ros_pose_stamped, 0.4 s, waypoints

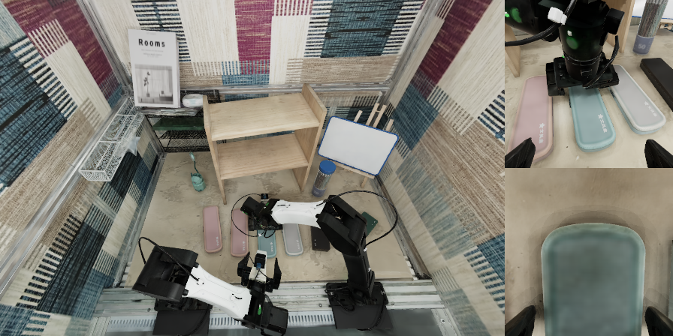R 275 4 21, 34 -1 -94, 0 -100 1, 92. L 94 27 132, 92 -23 -31, -24 -97 -1, 92. Camera -129 48 897, 64 0 -77, -2 -100 -2
right_pose: {position: {x: 0.2754, y: 0.0038, z: 0.0215}, orientation: {x: 0.985, y: -0.001, z: 0.173, w: 0.004}}
right_gripper: {position: 0.0918}
left_pose: {position: {x: 0.0943, y: 0.0275, z: 0.1324}, orientation: {x: 0.804, y: -0.100, z: 0.583, w: 0.069}}
left_gripper: {position: 0.0918}

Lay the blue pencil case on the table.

right_pose: {position: {x: 0.2697, y: 0.0069, z: 0.0594}, orientation: {x: 0.986, y: 0.002, z: 0.168, w: 0.003}}
right_gripper: {position: 0.0924}
left_pose: {position: {x: 0.0941, y: 0.0263, z: 0.1572}, orientation: {x: 0.803, y: -0.102, z: 0.582, w: 0.071}}
left_gripper: {position: 0.0921}
